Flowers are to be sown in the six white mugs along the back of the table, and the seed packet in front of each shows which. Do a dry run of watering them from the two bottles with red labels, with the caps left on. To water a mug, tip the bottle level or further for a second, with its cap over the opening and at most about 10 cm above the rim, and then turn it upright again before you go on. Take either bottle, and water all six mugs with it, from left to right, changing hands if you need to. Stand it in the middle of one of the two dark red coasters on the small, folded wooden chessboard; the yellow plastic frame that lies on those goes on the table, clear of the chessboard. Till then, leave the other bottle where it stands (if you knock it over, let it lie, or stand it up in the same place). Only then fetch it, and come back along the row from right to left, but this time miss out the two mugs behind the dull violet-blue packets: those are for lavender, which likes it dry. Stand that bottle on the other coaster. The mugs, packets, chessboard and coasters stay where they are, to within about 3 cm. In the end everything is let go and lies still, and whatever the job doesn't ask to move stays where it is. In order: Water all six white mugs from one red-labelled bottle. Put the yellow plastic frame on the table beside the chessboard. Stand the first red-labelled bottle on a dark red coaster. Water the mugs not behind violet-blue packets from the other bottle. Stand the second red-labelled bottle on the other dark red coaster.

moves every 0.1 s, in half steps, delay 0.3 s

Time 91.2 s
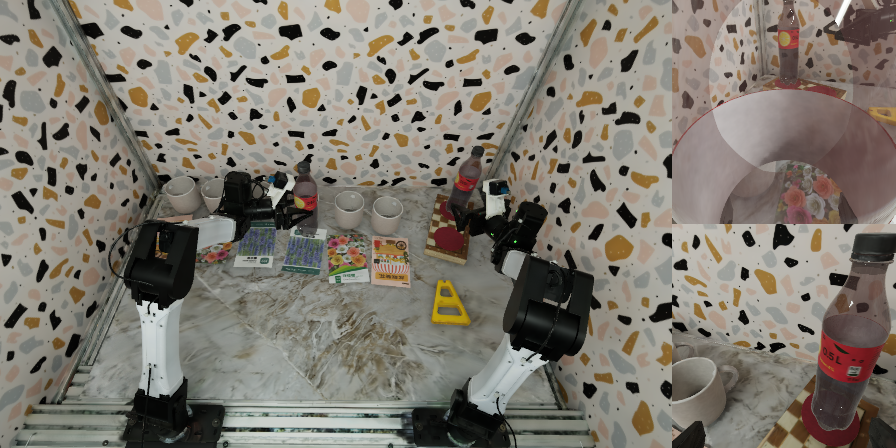C551 R591668408468519593595501532094 L482675410595514527528497404060

L422476494500496498490
L438474493
L432476496500496498490
L432476496500496498490
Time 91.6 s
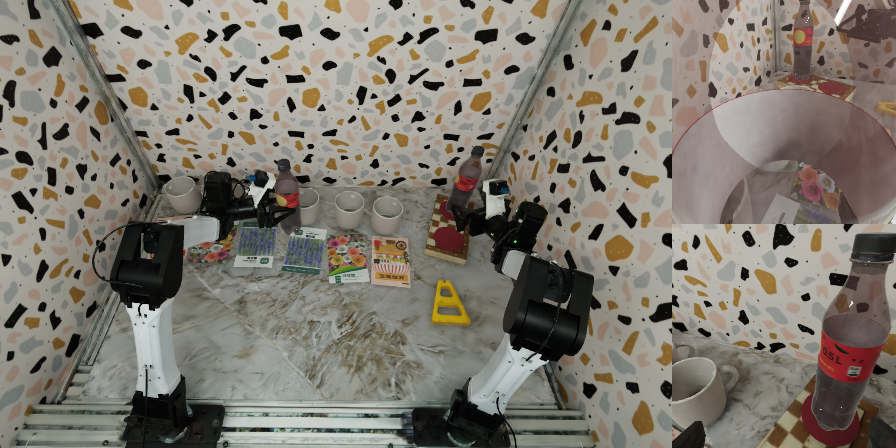C551 R591668408468519593595501532094 L470675412594514532533497406060

L422478496500496498490
L440476495
L436478497500496496490
L434476500498496494490
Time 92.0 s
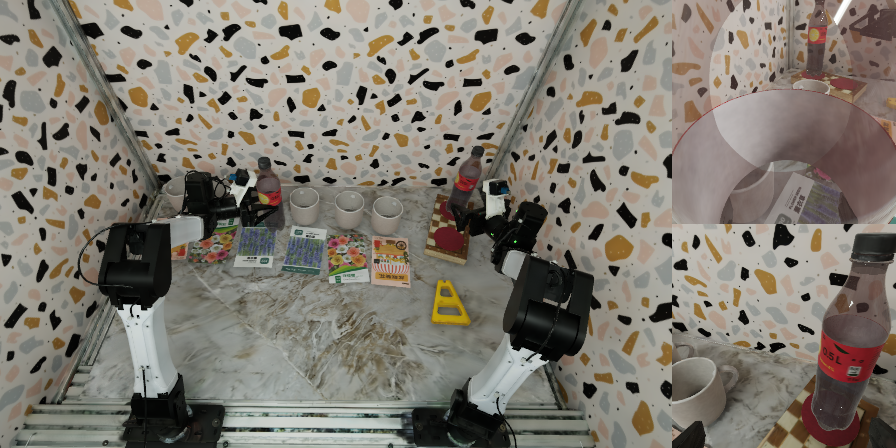C551 R591668408468519593595501532094 L457675414592514537538497408060

L428476502498494494490
L440478501498496494490
L446480507494496492490
L460482510489498491490
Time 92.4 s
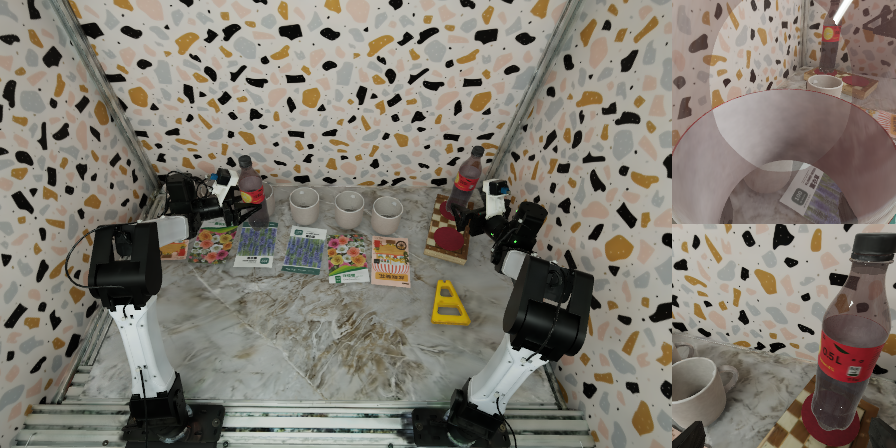C551 R591668408468519593595501532094 L445675415590513542543496410060

L467482514487498491490
L473488515485500491490
L475500513483500489490
L475508511481500489490
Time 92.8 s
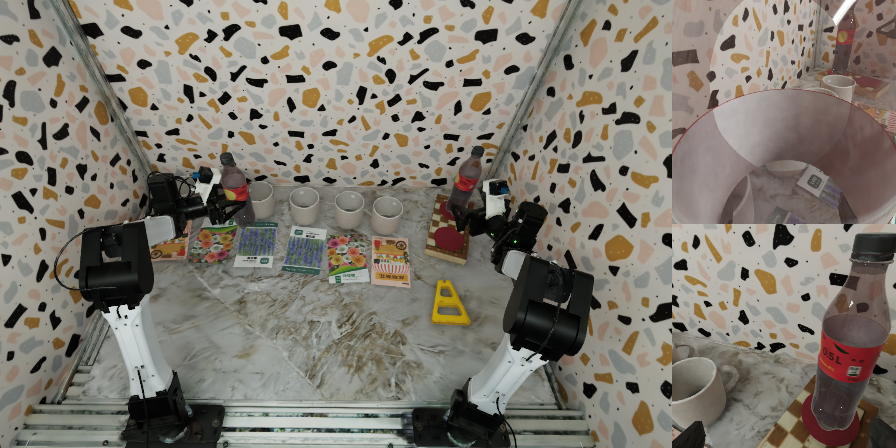C551 R591668408468519593595501532094 L437673417588512547547496412060

L478512509481500489490
L482506509483500491490
L482502509485500491490
L482502509485500491490
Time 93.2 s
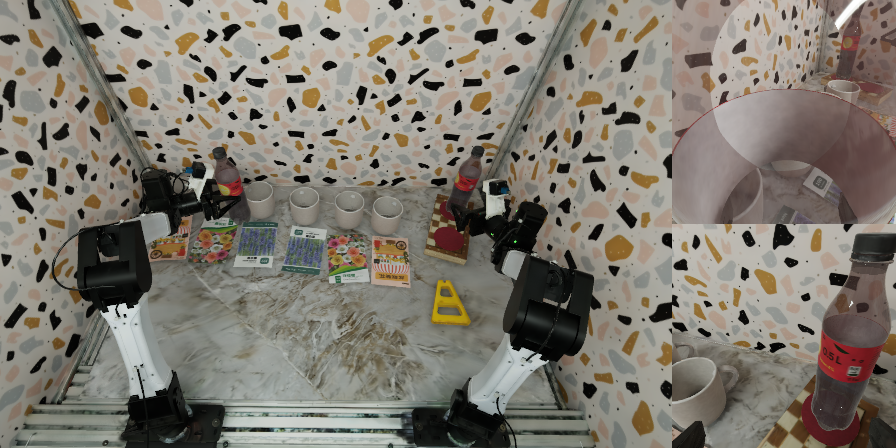C551 R591668408468519593595501532094 L433672419587511548549493413060

L486504509486500493490
L490506507446496471490
L496504504405492447490
L498504502372488429490
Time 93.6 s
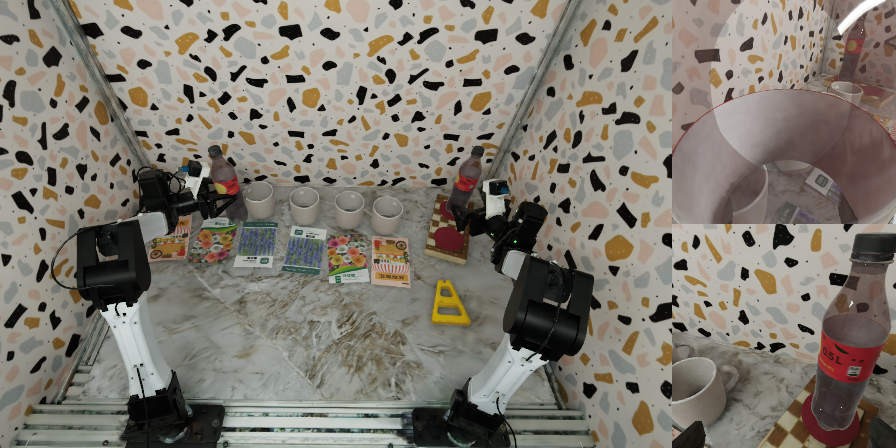C551 R591668408468519593595501532094 L431672420586511549550489414060

L498506502355486418490
L498504502347486414490
L498504502345484412490
L498504502343484412490
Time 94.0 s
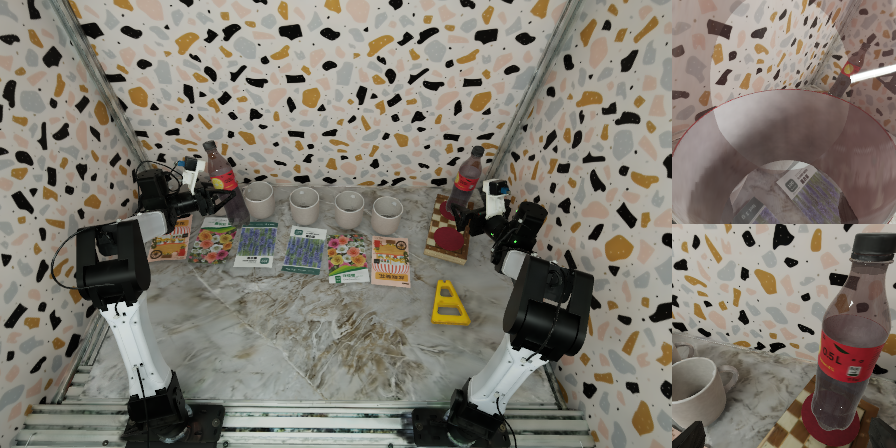C551 R591668408468519593595501532094 L430673420586511549546441433061

L498504502343484410490
L498504502382490434490
L498504502424494456490
L498502502459498476490
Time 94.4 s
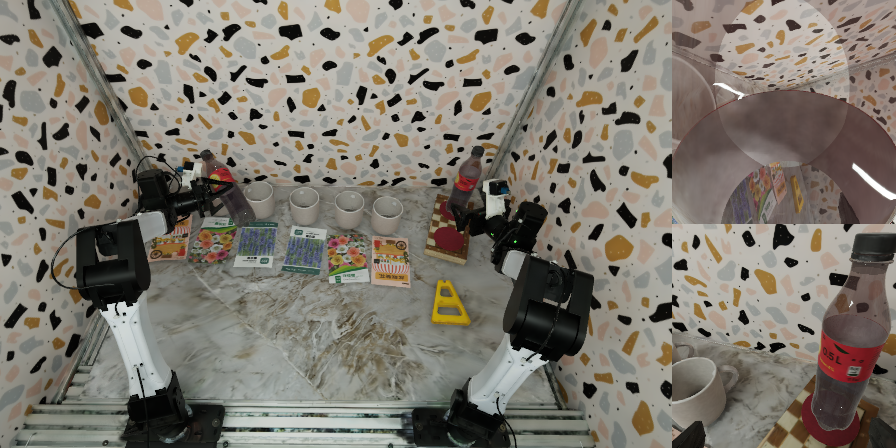C551 R591668408468519593595501532094 L431673419586511549515401496061

L498502502475500485490
L498502502485502491490
L498502502490502493490
L498502502494502496490
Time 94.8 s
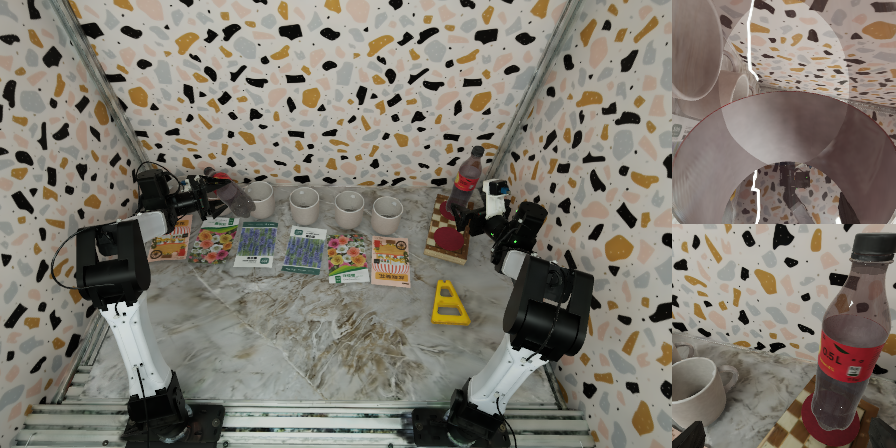C551 R591668408468519593595501532094 L431673419586511549500403523061

L496502502
hold
hold
hold
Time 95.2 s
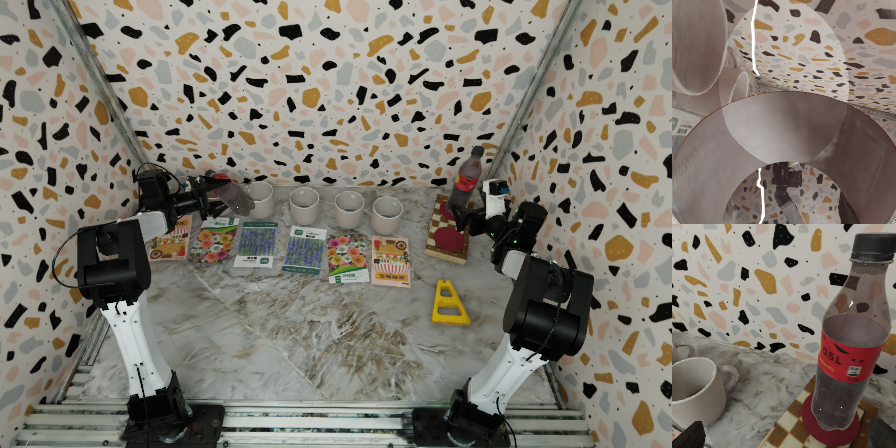C551 R591668408468519593595501532094 L431674419587511548496404528060

hold
hold
hold
hold
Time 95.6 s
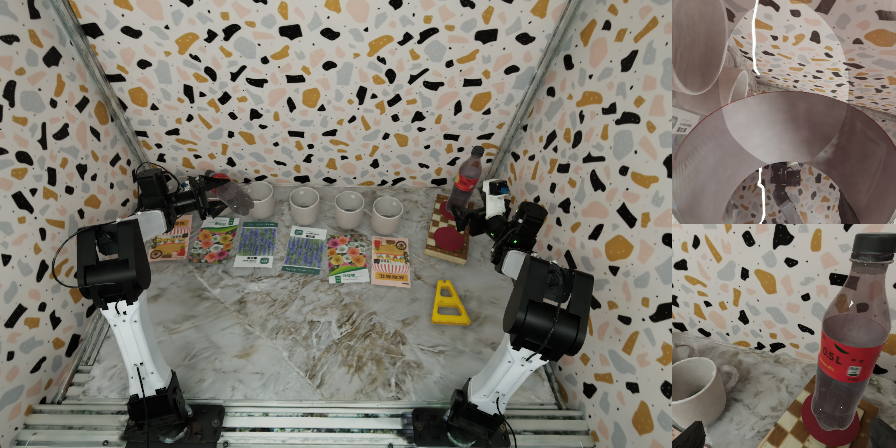C551 R591668408468519593595501532094 L430674419587511548496404529060

hold
L500500500543504524490
L500500500585510546490
L502500500618514564490
L502500500636516575490
